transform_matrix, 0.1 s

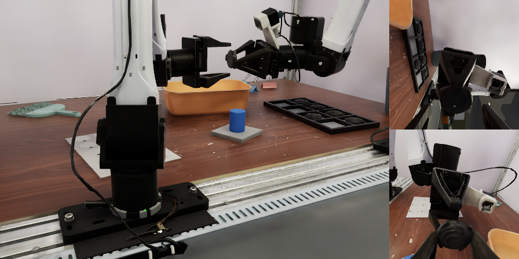R 276 -18 158, 11 99 -1, 97 -11 20, 38. L 273 14 162, 4 -100 0, 0 0 100, 60. Camera -429 419 266, 86 -41 -32, -43 -90 0
right matrix: -0.194 0.975 0.112 0.276 0.031 -0.108 0.994 -0.018 0.981 0.196 -0.009 0.158; gripper: 0.038
left matrix: 0.999 0.005 0.040 0.273 0.040 0.003 -0.999 0.014 -0.005 1.000 0.002 0.162; gripper: 0.060

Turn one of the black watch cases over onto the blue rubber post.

right gripper: 0.033
left matrix: 0.997 0.020 0.068 0.276 0.068 -0.004 -0.998 0.000 -0.020 1.000 -0.006 0.160
